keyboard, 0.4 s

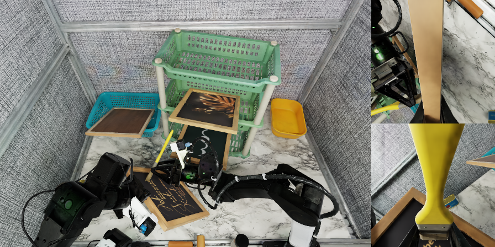R -106 661 350, -99 -6 16, 9 65 76, 37. L -128 631 244, 44 83 35, -64 56 -52, 14. Camera 893, -1 77 64, 100 1 0

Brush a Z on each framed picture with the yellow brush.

R> d35 r1 s46 i4 q3 j1 x37 L> x14
